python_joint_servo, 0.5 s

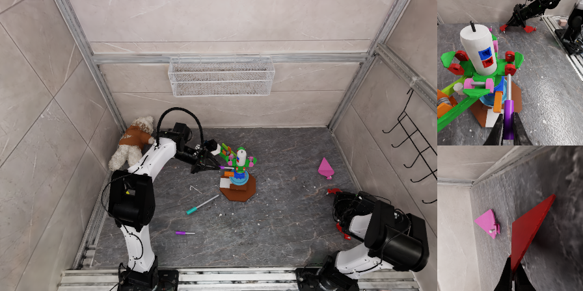R joints -32 89 15 39 -15 73, 308 -453 40, 81 -21 -55, -56 2 -83, 3. L joints -13 110 92 -58 60 74, 356 70 200, -10 -87 -48, -99 10 1, 10. Camera -122 67 897, 64 -1 -77, -1 -100 0
right.servo_j([-0.550, 1.551, 0.263, 0.679, -0.254, 1.272])
right.gripper.move(0.003)
left.servo_j([-0.234, 1.926, 1.604, -1.019, 1.045, 1.297])
left.gripper.move(0.010)

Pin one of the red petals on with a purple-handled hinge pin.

right.servo_j([-0.524, 1.260, 0.286, 0.424, -0.280, 1.187])
right.gripper.move(0.000)
left.gripper.move(0.000)
